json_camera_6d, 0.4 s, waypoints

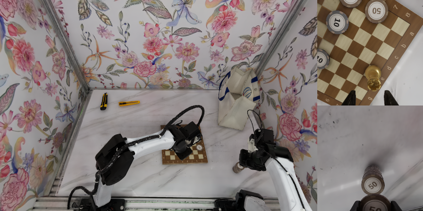R 404 264 787, 8 42 90, 95 24 -20, 38. L 119 231 845, 24 48 84, 54 66 -53, 36. Camera 888, 0 -64 -77
{"right": {"position": [0.404, 0.264, 0.787], "rotation": [0.302, -0.874, 0.381, 0.950, 0.243, -0.197], "gripper": 0.038}, "left": {"position": [0.119, 0.231, 0.845], "rotation": [0.809, -0.579, 0.098, 0.536, 0.659, -0.528], "gripper": 0.036}}

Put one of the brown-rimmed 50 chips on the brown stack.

{"right": {"position": [0.405, 0.263, 0.785], "rotation": [0.288, -0.886, 0.364, 0.953, 0.230, -0.195], "gripper": 0.027}, "left": {"position": [0.121, 0.237, 0.847], "rotation": [0.817, -0.568, 0.101, 0.526, 0.663, -0.532], "gripper": 0.036}}
